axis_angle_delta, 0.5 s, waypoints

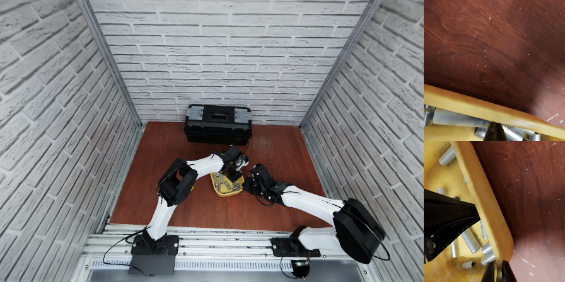R 263 -107 71, 47 37 -80, -17 -85 -49, 8. L 321 -69 40, 8 -43 -90, -81 -55 20, 0. Camera -113 66 891, 63 0 -78, 1 -100 1

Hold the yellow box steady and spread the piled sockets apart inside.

right position: -0.2 -0.2 -0.2; rotation: -0.51 0.75 -0.41 1.0; gripper: 0.3
left position: 0.5 0.1 -1.5; rotation: 0.27 -0.71 0.65 1.3
